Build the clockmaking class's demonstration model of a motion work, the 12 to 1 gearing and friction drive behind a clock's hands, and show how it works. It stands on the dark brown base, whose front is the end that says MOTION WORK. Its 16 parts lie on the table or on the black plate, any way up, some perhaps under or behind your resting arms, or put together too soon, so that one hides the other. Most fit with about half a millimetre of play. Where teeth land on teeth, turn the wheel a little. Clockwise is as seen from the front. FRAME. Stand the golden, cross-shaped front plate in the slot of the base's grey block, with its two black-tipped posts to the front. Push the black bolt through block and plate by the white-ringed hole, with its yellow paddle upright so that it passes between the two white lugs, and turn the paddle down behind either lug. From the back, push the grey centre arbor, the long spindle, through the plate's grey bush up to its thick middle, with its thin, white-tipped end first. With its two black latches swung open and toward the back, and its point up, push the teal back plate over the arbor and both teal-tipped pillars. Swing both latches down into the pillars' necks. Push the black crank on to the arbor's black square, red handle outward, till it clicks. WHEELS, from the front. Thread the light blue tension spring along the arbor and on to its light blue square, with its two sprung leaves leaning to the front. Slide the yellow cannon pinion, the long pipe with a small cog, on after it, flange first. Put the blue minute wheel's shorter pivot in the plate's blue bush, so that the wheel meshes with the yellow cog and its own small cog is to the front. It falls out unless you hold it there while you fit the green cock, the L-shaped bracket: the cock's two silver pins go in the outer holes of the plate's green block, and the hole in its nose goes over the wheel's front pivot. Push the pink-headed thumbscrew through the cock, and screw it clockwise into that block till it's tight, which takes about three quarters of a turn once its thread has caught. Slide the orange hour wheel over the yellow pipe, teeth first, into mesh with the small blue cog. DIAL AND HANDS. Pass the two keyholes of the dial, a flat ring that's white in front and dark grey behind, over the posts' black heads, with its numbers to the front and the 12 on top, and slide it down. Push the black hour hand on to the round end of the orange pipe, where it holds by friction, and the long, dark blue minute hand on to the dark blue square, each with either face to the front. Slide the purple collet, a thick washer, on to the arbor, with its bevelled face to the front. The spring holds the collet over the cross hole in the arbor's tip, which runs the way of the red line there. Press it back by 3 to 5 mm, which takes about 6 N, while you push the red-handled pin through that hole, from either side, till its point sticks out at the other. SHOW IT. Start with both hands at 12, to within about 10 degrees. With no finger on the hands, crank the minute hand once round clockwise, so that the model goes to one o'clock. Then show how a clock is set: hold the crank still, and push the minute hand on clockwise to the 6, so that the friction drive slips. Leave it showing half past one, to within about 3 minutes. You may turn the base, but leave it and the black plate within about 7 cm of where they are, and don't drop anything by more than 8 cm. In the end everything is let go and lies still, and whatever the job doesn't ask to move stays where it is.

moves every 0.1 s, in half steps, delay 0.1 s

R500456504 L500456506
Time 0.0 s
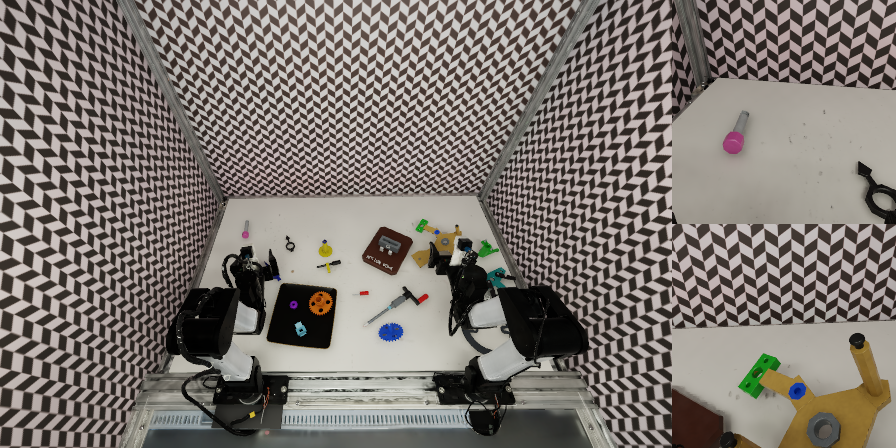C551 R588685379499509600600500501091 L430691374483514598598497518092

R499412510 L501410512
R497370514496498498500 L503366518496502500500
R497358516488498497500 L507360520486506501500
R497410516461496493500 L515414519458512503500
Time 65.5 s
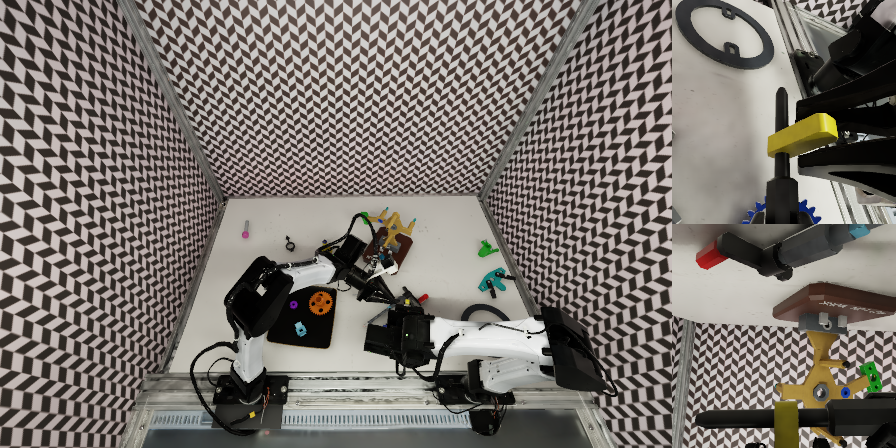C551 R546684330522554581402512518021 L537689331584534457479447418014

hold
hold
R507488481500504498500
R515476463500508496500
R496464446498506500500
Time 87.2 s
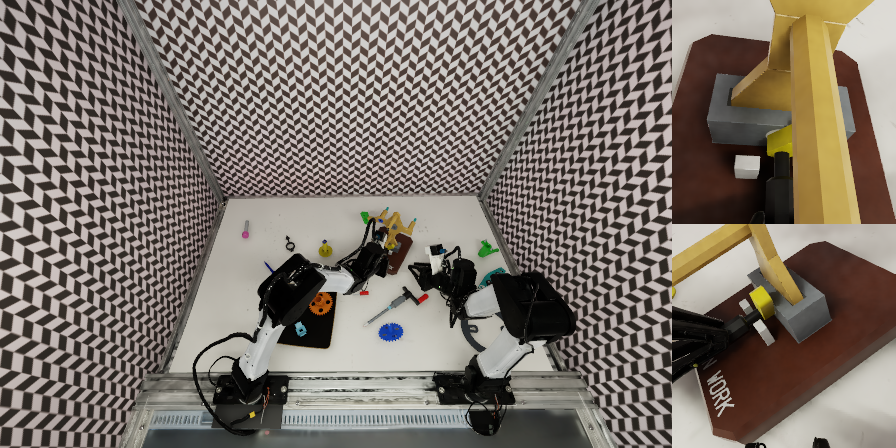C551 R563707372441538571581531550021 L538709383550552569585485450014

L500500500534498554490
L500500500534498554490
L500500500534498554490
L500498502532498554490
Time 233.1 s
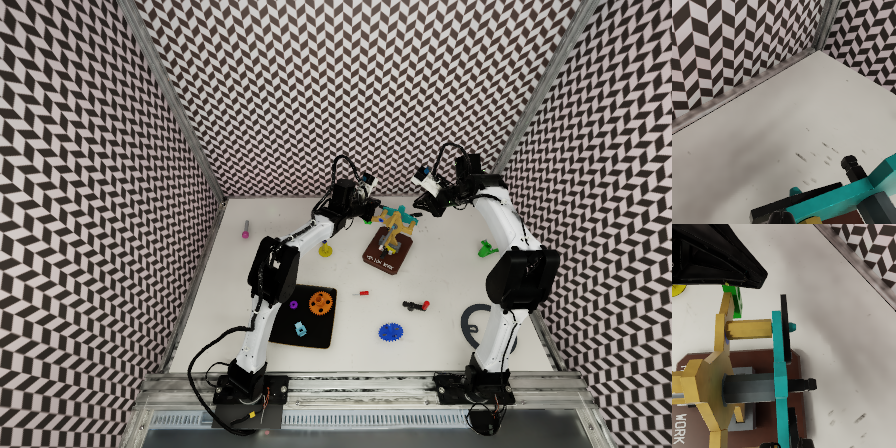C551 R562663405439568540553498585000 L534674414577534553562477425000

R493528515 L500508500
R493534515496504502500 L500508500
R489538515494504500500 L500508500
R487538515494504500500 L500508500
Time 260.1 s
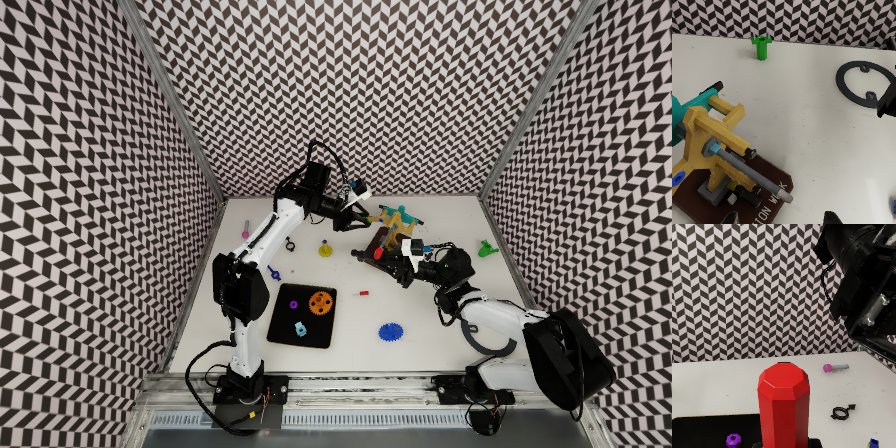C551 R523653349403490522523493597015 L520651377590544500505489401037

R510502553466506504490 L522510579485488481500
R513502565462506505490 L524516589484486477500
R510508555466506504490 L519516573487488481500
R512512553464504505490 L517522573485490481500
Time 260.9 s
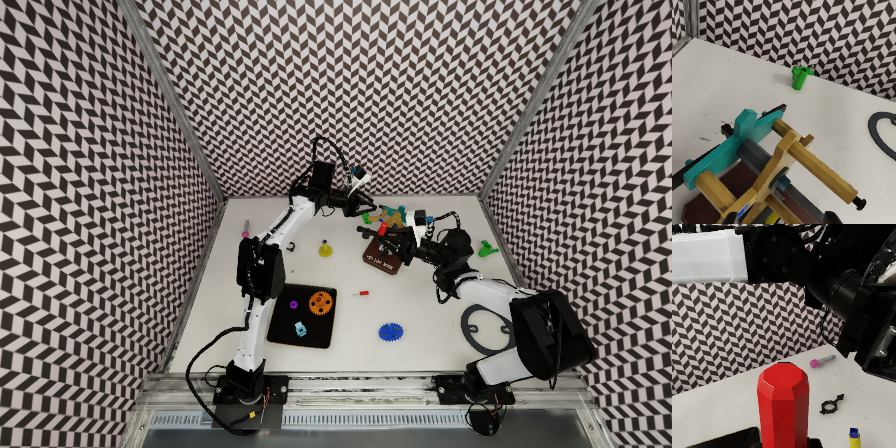C551 R528651367406490532529520594015 L527661400595531507517468407037

R518512555462506507490 L511528571482492477500
R523514567461508509490 L510534580482492475500
R518516555464506507490 L505530564484494479500
R520520553465506509490 L500538560482494479500
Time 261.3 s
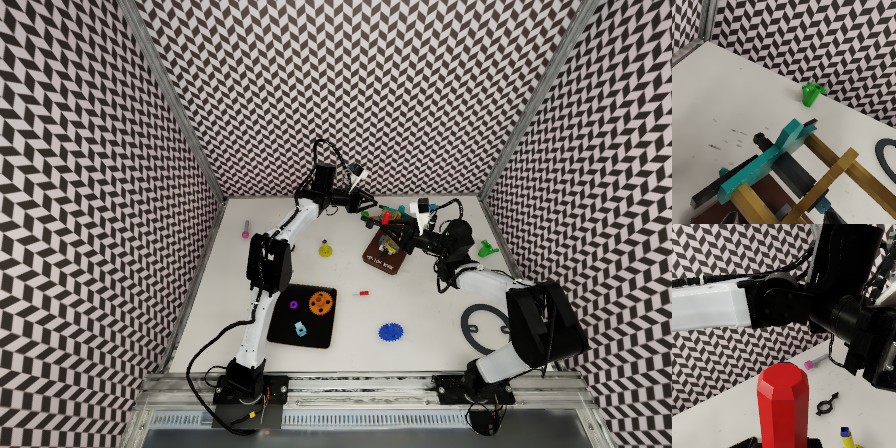C551 R531650375407491536532533589015 L529667410597523509519456412037

R524518556463506509490 L500542558480494477500
R531516568461508511490 L501546566480494475500
R524516552467506508490 L498538550487496481500
R526518554463506511490 L494522530493498486500
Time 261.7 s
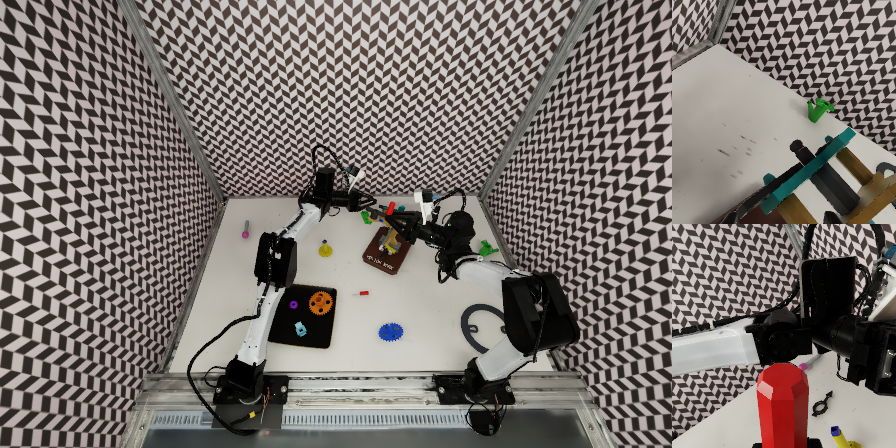C551 R535650382409492541533545583015 L530674417598517510518445418037

R533520564459506513490 L495498512501500492500
R533520564461506513490 L496484506508502493500
R541526569457508515490 L496488506508502495500
R543530569455508517490 L496492506508502495500
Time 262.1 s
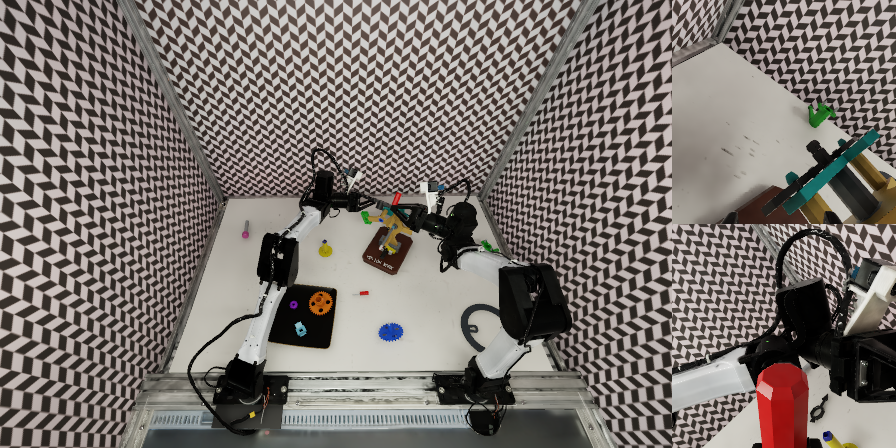C551 R541651392412493546533560573015 L530676419599514510516441421037

R536526562459506517490 L496496506506500498500
R543530565457506517490 L496508506
R547534565455506519490 L496512504
R540530557461504517490 L498514502
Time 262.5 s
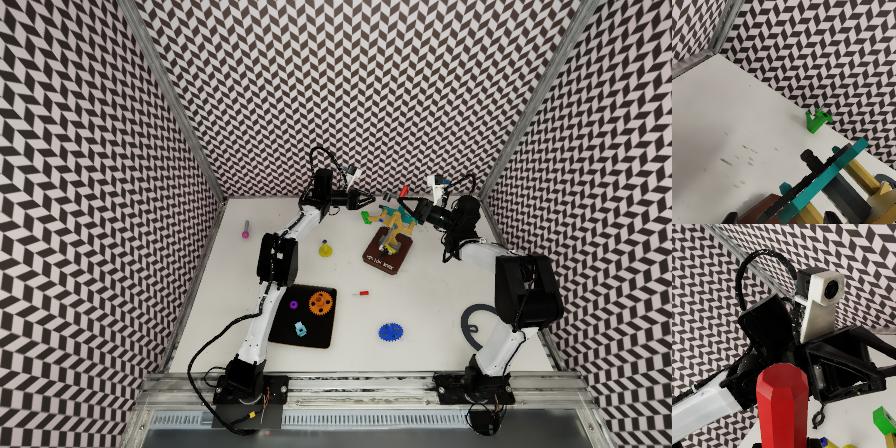C551 R547653401414493551530574560015 L529674420599512510515444419037

R546540557459504519490 L500510500
R546546557455504521490 L500504500
R540542551461502519490
R544550551459502521490
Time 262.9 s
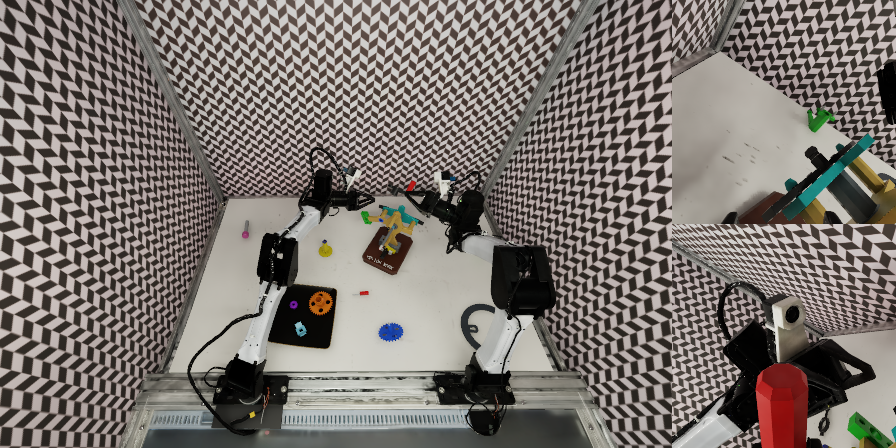C551 R555657410417495555525586545015 L529675420599512510515443419037

R546558551457498521490
R539554543463498519490 L500504500
R539566539463496521490
R536576532461492521490
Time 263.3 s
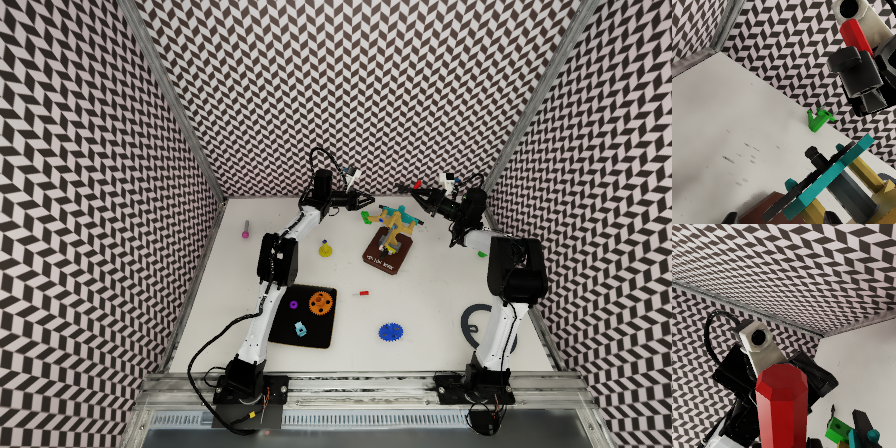C551 R562664416418497557516594529015 L529675420599512510515443419037

R530572528467490520490
R530574522467490518490
R525568512471492518490
R521558509475492516490
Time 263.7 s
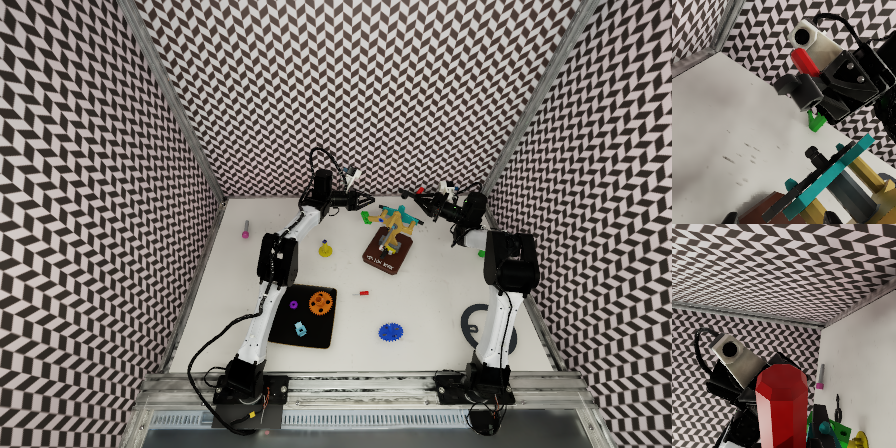C551 R567675420416498554506599513015 L529675420599512510515444419037

R519552507479492514490
R512540505485494509490
R504530496490494507490
R497522486494496504490
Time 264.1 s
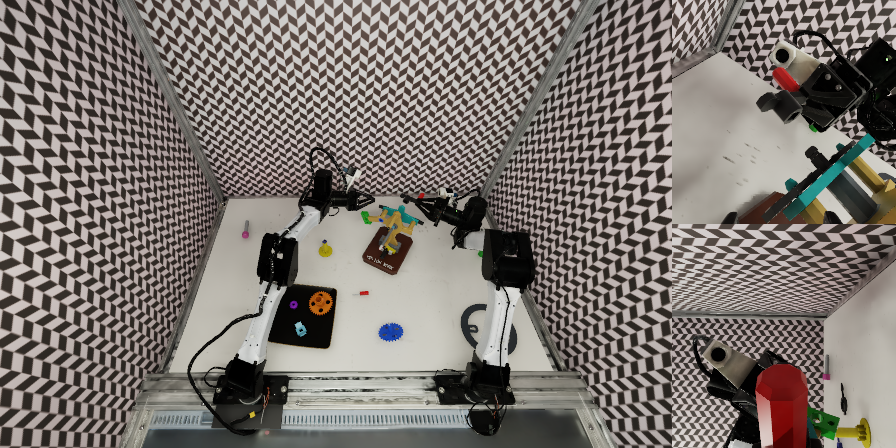C551 R569680421415498552500600504015 L529675420599512510515444419037

R495522482494496502490
R493530480492498503490
R492530478492498503490
R492524478494498502490
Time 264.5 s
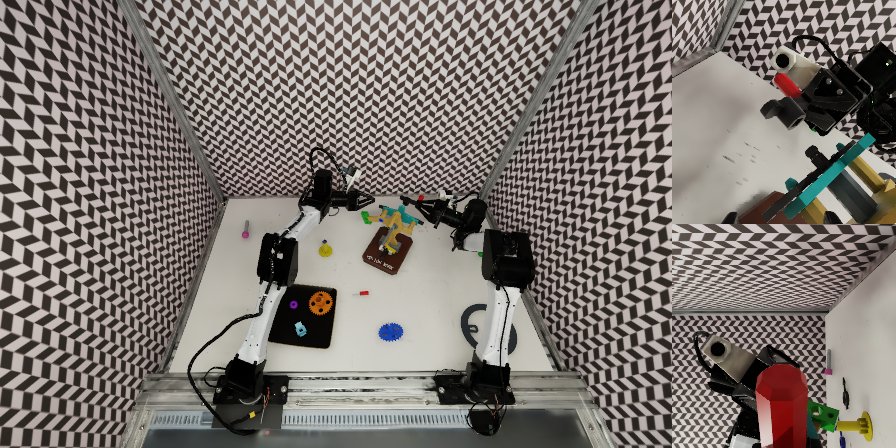C551 R568682419414498552499600503015 L529675420599512510515443419037

R492518478
R495512484
R495508488
R497502492
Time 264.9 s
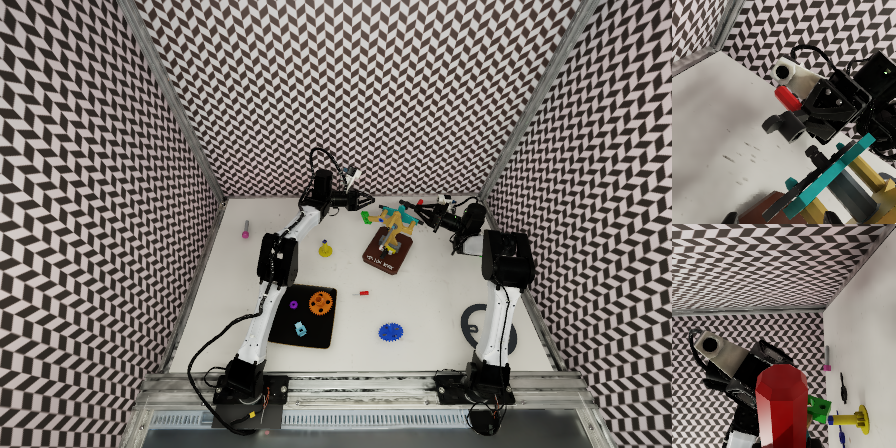C551 R568684417414498552498600501015 L529675420599512510515443419037

R497504492
R497504492
R499504492
R500504494
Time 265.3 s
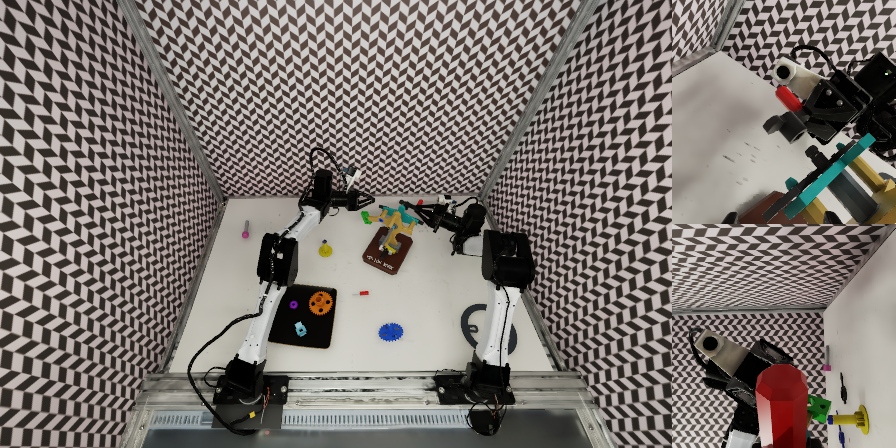C551 R568684416414498552498600501015 L529675420599512510516443419037

hold
R500496498
R500496500
R500496500
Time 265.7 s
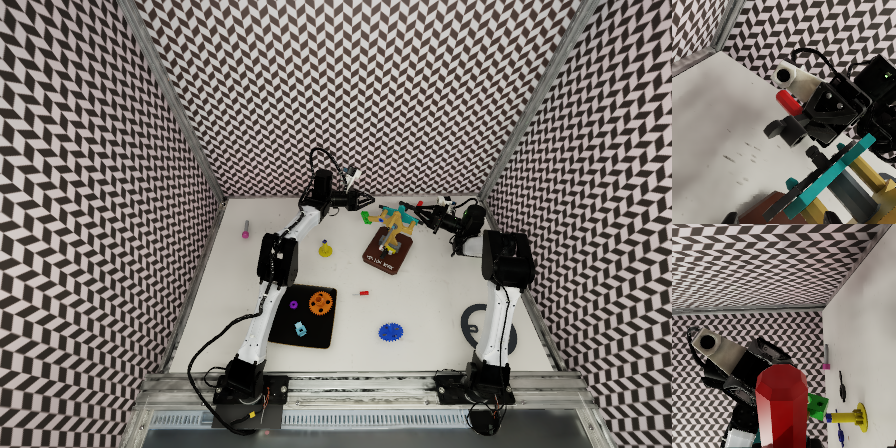C551 R568685416414498551498600501015 L529675420599512510516443419037

R500496500
R500496500
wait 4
R496494498
R494494494
R491494493
R489496491
R487500491
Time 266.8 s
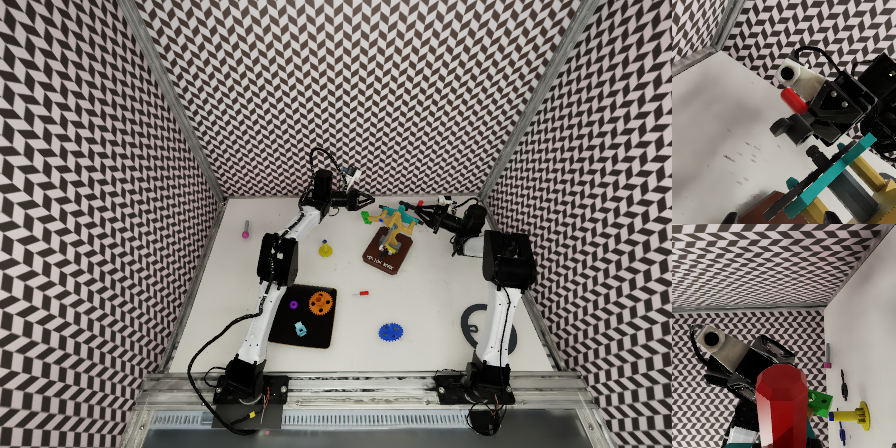C551 R568683415414498551498600501015 L529675420599512510516443419037

R485500491500498500490
R486502495
R486502497
R488502499
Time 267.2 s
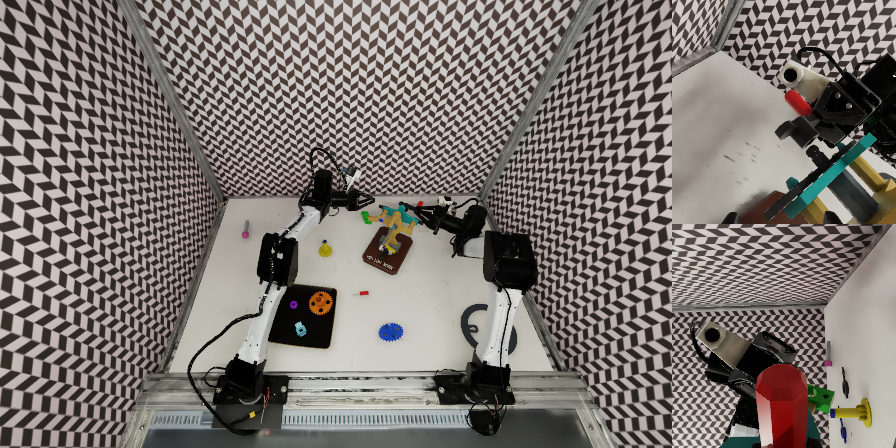C551 R567683414414498551498600501015 L529675420599512510516443419037

R490502499
R490502499
R490502499
R492502499
R494502500
hold
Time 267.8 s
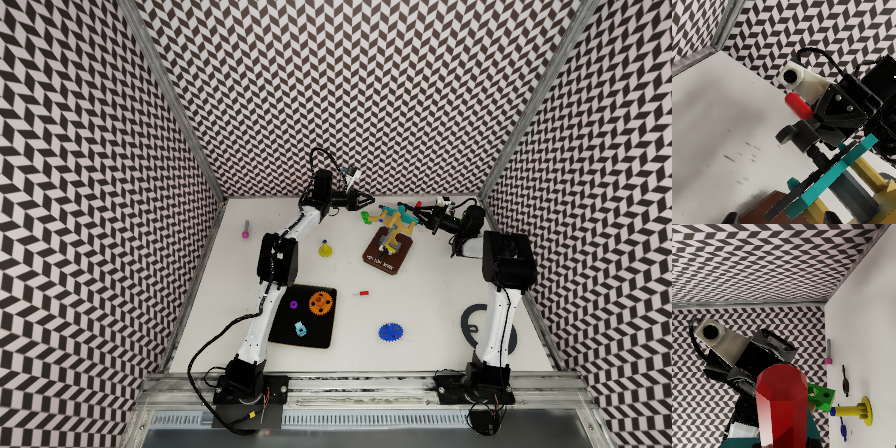C551 R566683414414498550498600501015 L529675420599512510516443419037

hold
hold
R500502500
R498504498
R500504498
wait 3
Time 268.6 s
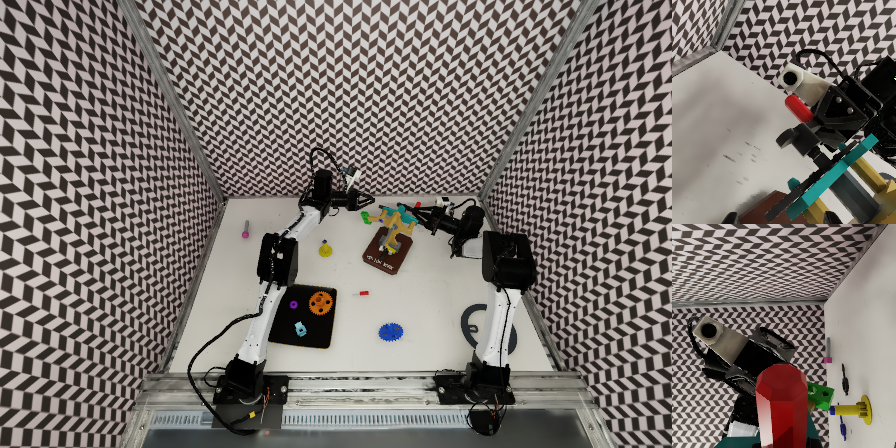C551 R565683413413498550498600501015 L529675420599512510516443419037

R498500496
R495500490
R493500486
R489496485
R489496485
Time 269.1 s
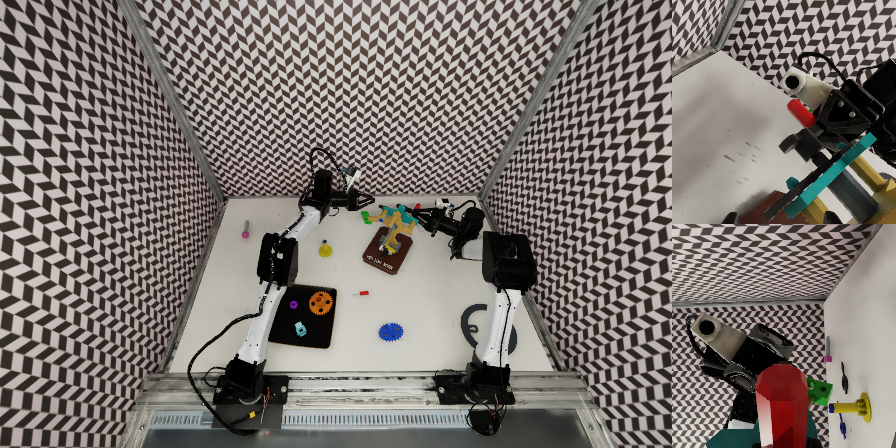C551 R564684411413498550498600501015 L529675420599512510516443419037

R491496487504502500490
R491496487
R491496489
R489498487
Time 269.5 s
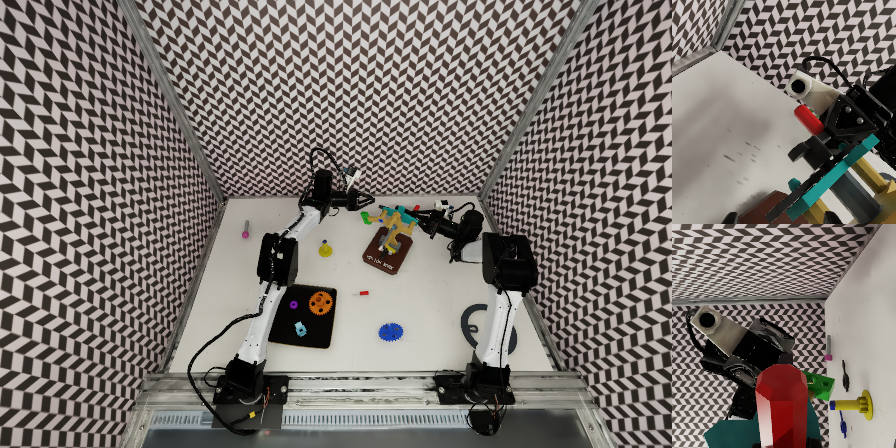C551 R563683409414497551498600502015 L529675420599512510516443419037

R489498485
R485498481502494498490
R480500479500490498490
R476502478500484498490
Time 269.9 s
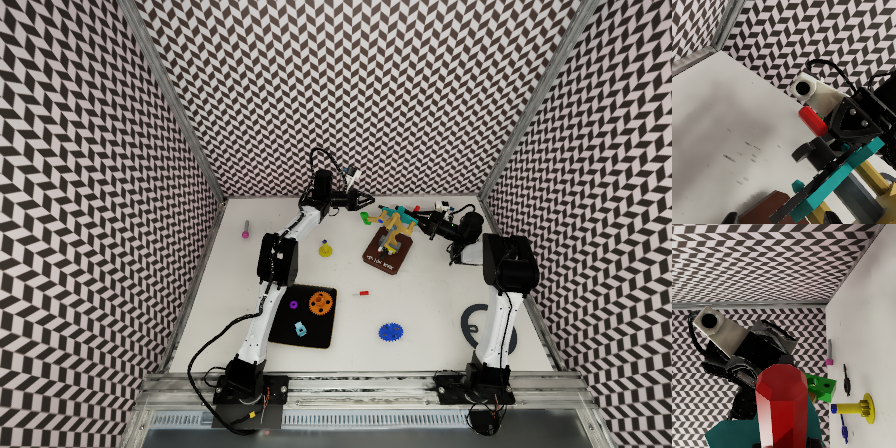C551 R563683408416497553498600503015 L529675420599512510516443419037

R474502472500482498490
R474502472500482498490
R474502474500482498490
R474502474500482498490
R478502477500484498490
R483502483500488498490
R485502487500490498490
R489502493500494498490
R491500493500494500490
R491500493500494500490
R491500493500494500490
R491502493500494500490
R491502493500494500490
R491502493500494500490
R491502493500494500490
R491502493500494500490
R491502493500494500490
R491500493
R492500495
R492502495
R494502494
R494502494
R494500494
R494502494
R494502494
R494500494
R496502496
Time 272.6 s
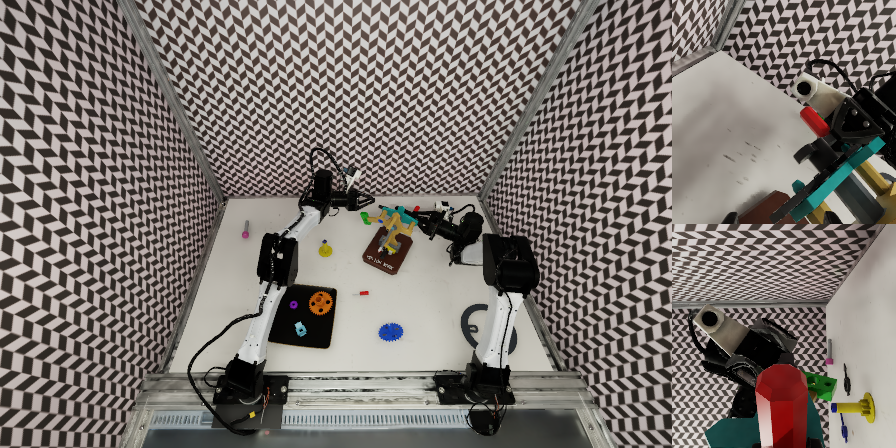C551 R563683408415497553498600503015 L529675420599512510516443419037

R496502496
R496502496
R496502496
R496502496
R496502496
R496502496
R496502496
R496500498
R498502498
R500502502
R505502508
R507502512500498502490
R507502512
R509502511
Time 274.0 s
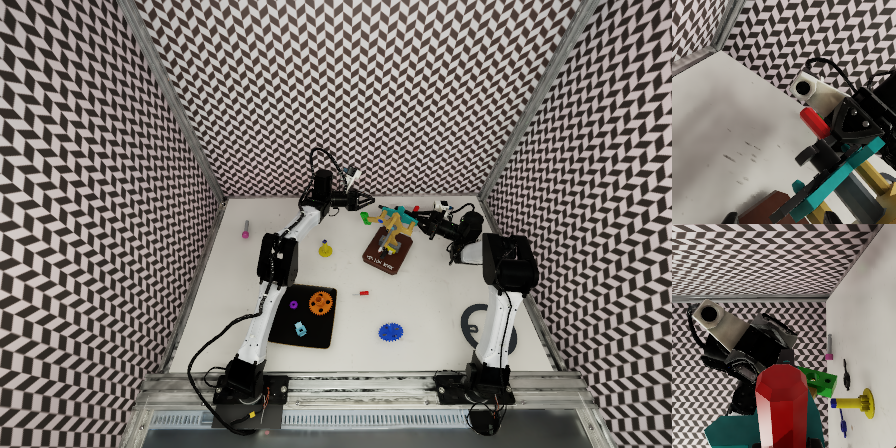C551 R563683408414496550498600503015 L529675420599512510516443419037

R509502511
R509502511
R509502511
R509502511
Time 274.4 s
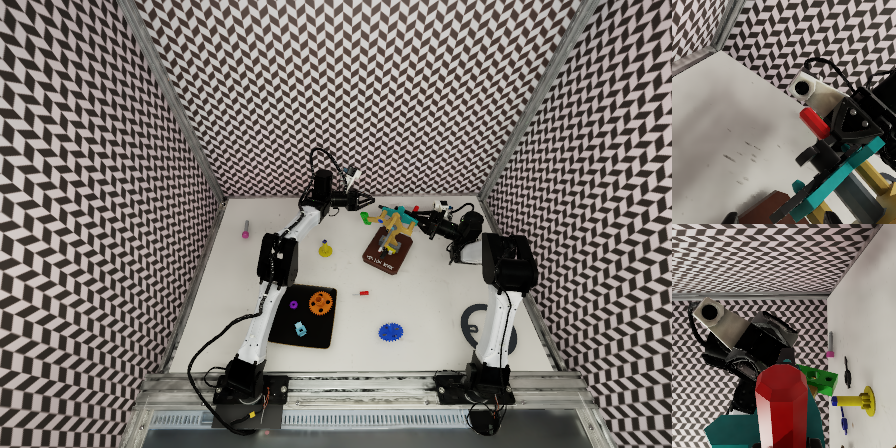C551 R562683408413496550497600503015 L529675420599512510516443419037

R509502511
R509502511
R509500511
R507500510498506500490
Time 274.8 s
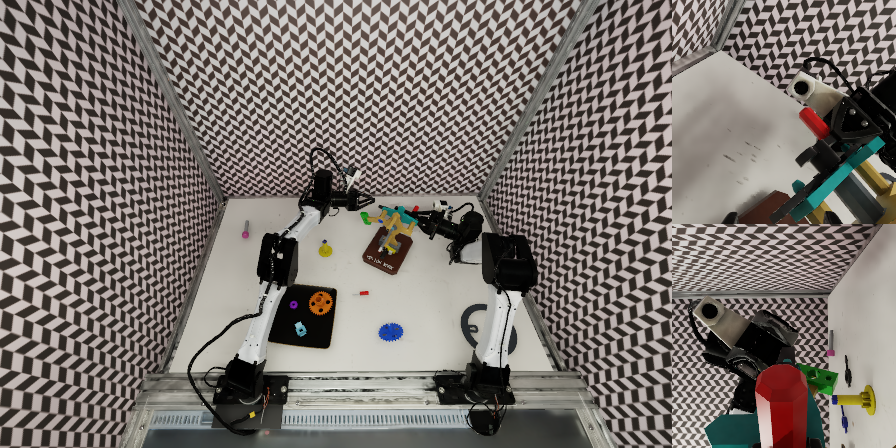C551 R562683408413496549497600503015 L529675420599512510516443419037

R507502510498506500490
R509500509498506500490
R507500510498506500490
R507500510
R507500510
R507500510
R507500508
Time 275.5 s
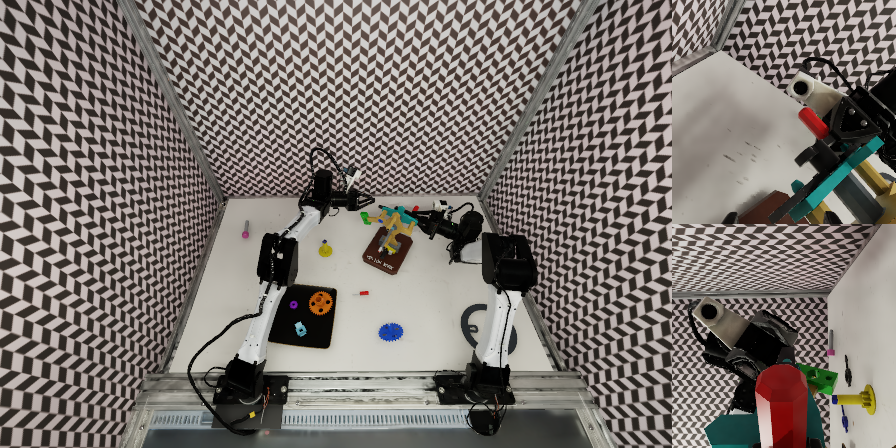C551 R562683408413496549497600503015 L529675420599512510516443419037

R507500508
R506500506
R506500506
R506500506
R506500506
R504500504
R504500504
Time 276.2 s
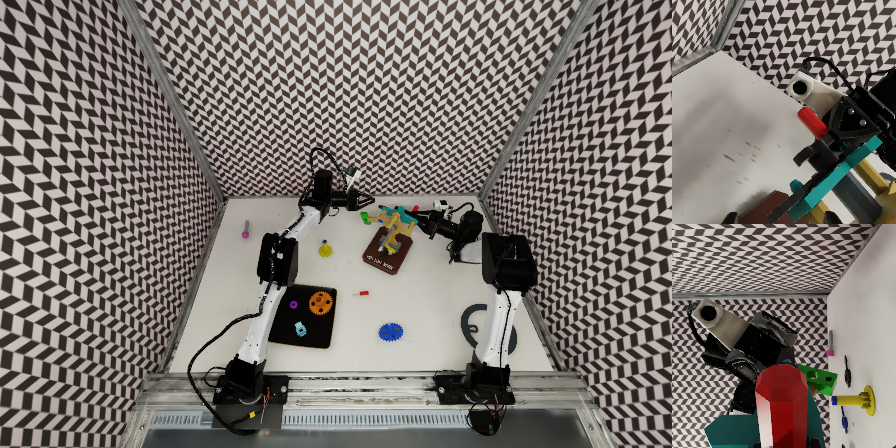C551 R563683409413496549497600502015 L529676420599512510516443419037

R504500502
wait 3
R500498500
R500498498
R498498496
R498498494502502500490
R495498492
R495498490
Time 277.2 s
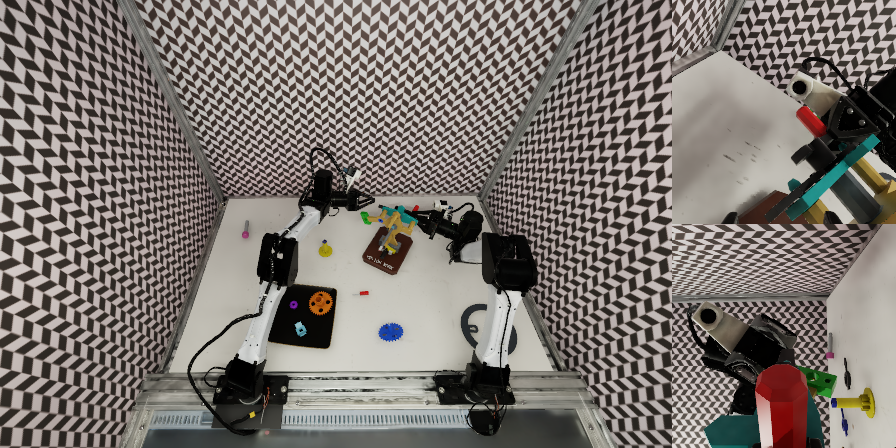C551 R563683409414496550497600502015 L529676420599512510516443419037

R491498489
R489496487
R485498481502496498490
R480498477502490498490
